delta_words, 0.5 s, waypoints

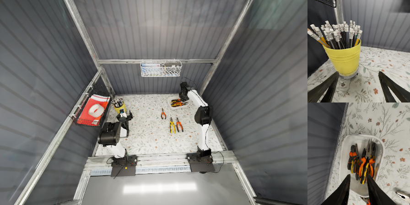R 315 739 672, 15 89 43, 37 35 -86, 35. L -288 766 509, -25 16 96, 96 -4 26, 89. Camera 884, 0 77 64, 100 0 0

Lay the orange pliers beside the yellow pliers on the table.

R right 8 down 16 away 8 tipnear 5 cw 8 tipright 4 open 1 L right 0
